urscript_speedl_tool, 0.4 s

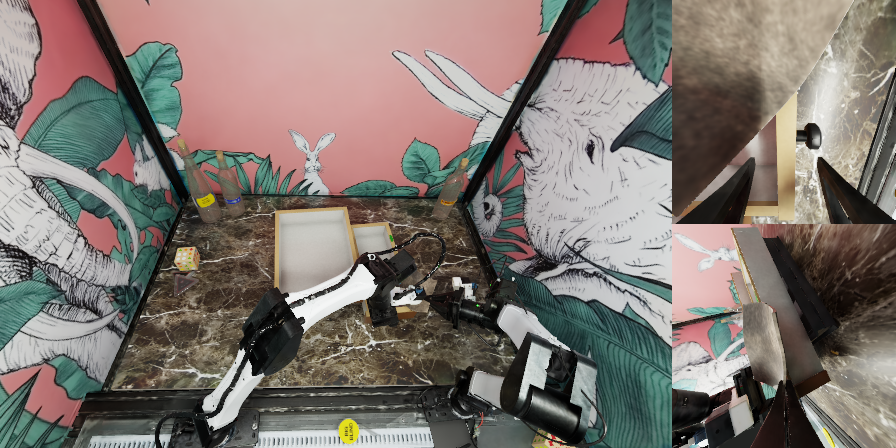R 298 758 369, -80 36 47, 21 92 -34, 0. L 166 775 337, 24 97 4, 15 0 -99, 64. Camera 869, 4 77 64, 100 -5 0

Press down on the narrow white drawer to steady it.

speedl(in_tool([-0.001, 0.001, 0.001, 0.00, 0.00, -0.01]), a=5) # right
rq_move(255) # right
speedl(in_tool([-0.001, 0.001, 0.003, -0.01, -0.01, 0.01]), a=5) # left
rq_move(81) # left
